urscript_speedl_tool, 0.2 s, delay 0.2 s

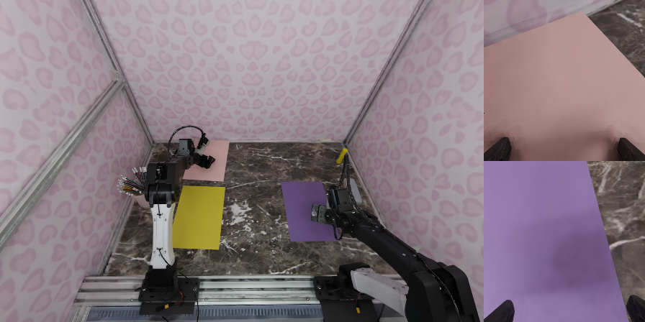R 357 782 373, 10 86 50, 98 0 -18, 88. L -184 831 734, 43 62 66, 84 0 -54, 88. Camera 847, 1 76 65, 100 -1 0

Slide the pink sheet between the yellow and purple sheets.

speedl(in_tool([0.000, 0.000, 0.000, 0.00, 0.01, 0.00]), a=5) # right
rq_move(1) # right
speedl(in_tool([0.119, 0.040, 0.002, 0.14, 0.24, 0.05]), a=5) # left
rq_move(0) # left
